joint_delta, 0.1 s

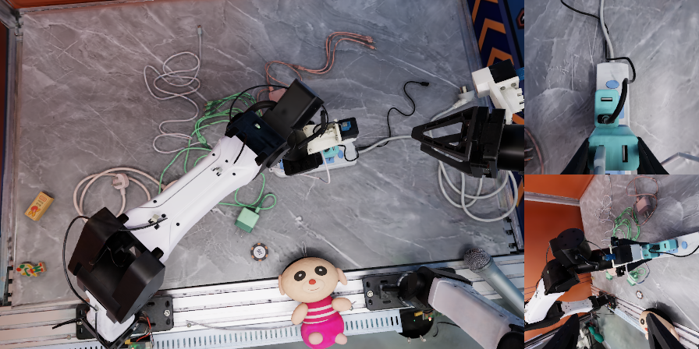R joints -20 79 85 -91 -55 1, 254 -246 302, 33 76 -57, -13 -56 -82, 60. L joints -48 123 99 -39 21 32, 302 -122 98, 3 -56 -83, -100 -9 2, 40. Camera 139 5 768, 18 -2 -98, -9 -100 0

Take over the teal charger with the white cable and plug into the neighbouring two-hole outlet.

R500500500500500500501 L499523496506501499460
